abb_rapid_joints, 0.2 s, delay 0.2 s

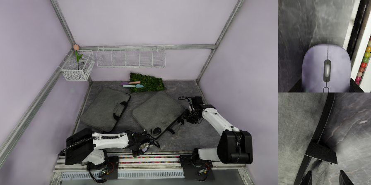R joints 0 78 51 -49 -9 28, 269 -286 79, 23 15 -96, -45 -86 -25, 35. L joints -75 80 38 -36 1 9, 79 69 21, 4 -20 -98, -98 -19 0, 57. Camera -119 72 875, 64 -1 -77, -2 -100 0
T_ROB_R: MoveAbsJ [0.0,78.0,50.6,-48.6,-9.4,27.9], vmax, fine, tool0;
T_ROB_R: g_MoveTo 35.0;
T_ROB_L: MoveAbsJ [-74.6,79.8,37.9,-35.7,0.5,8.9], vmax, fine, tool0;
T_ROB_L: g_MoveTo 57.3;

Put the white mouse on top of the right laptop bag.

T_ROB_R: MoveAbsJ [-9.3,92.8,63.5,-53.1,-17.1,-7.3], vmax, fine, tool0;
T_ROB_R: g_MoveTo 33.8;
T_ROB_L: MoveAbsJ [-72.6,75.8,52.9,-53.6,0.9,9.3], vmax, fine, tool0;
T_ROB_L: g_MoveTo 16.3;
